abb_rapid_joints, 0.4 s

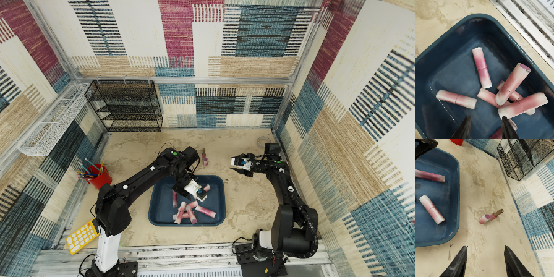R joints -15 76 55 -33 -59 -86, 331 -245 205, 51 75 -43, 82 -26 51, 44. L joints -48 119 111 -79 22 91, 230 -40 142, -26 -28 -92, -66 75 -4, 36. Camera -116 -48 911, 65 -10 -75, -14 -99 2
T_ROB_R: MoveAbsJ [-14.7,76.4,54.9,-33.0,-58.7,-85.8], vmax, fine, tool0;
T_ROB_R: g_MoveTo 44.3;
T_ROB_L: MoveAbsJ [-48.2,118.7,110.6,-79.1,21.6,91.2], vmax, fine, tool0;
T_ROB_L: g_MoveTo 35.8;

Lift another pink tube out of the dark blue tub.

T_ROB_R: g_MoveTo 43.9;
T_ROB_L: MoveAbsJ [-51.6,119.6,110.2,-86.9,20.1,108.4], vmax, fine, tool0;
T_ROB_L: g_MoveTo 36.3;
